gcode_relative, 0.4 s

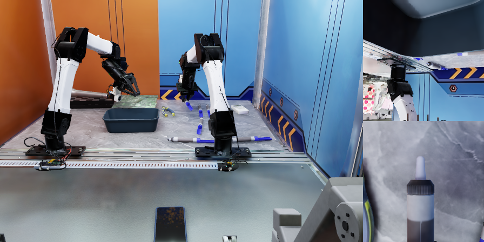R 495 -169 77, 43 11 -90, 24 -97 0, 18. L 292 52 163, -34 -69 -64, 91 -42 -3, 24. Camera -976 -165 491, 94 1 -34, 1 -100 0

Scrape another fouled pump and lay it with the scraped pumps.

T1 G91 G1 X29.2 Y-17.4 Z-14.4 A-0.5 B2.0 C-6.9 S0.0
T2 G91 G1 X-1.2 Y-3.3 Z-3.6 A0.3 B0.1 C-0.3 S0.0
